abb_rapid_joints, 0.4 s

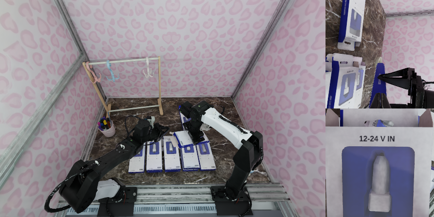R joints 37 104 98 -86 -1 108, 257 -107 170, -3 0 -100, -94 -33 3, 89. L joints -34 73 39 13 23 -78, 292 35 202, 51 -80 -33, 12 -31 94, 0. Camera -119 65 876, 64 -1 -77, -1 -100 0
T_ROB_R: MoveAbsJ [37.2,103.5,98.4,-85.9,-0.9,107.8], vmax, fine, tool0;
T_ROB_R: g_MoveTo 88.7;
T_ROB_L: MoveAbsJ [-33.7,73.1,39.0,13.4,22.8,-77.8], vmax, fine, tool0;
T_ROB_L: g_MoveTo 0.0;

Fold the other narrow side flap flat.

T_ROB_R: MoveAbsJ [38.9,103.5,98.4,-85.9,-0.9,107.8], vmax, fine, tool0;
T_ROB_R: g_MoveTo 87.4;
T_ROB_L: MoveAbsJ [-35.6,73.0,39.0,10.9,22.7,-78.2], vmax, fine, tool0;
